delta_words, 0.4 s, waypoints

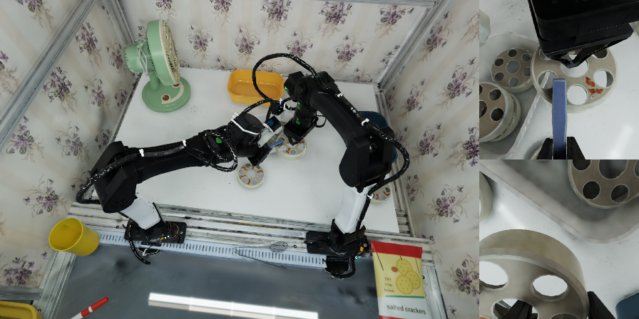R 198 746 501, 1 100 -2, 67 0 74, 42. L 92 719 447, 64 66 40, 53 0 -85, 10. Camera 894, 0 87 49, 100 0 0

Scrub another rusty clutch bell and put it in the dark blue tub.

R up 2 away 1 tipaway 0 close 42 L down 13 near 1 tipnear 1 cw 1 tipleft 2 close 10
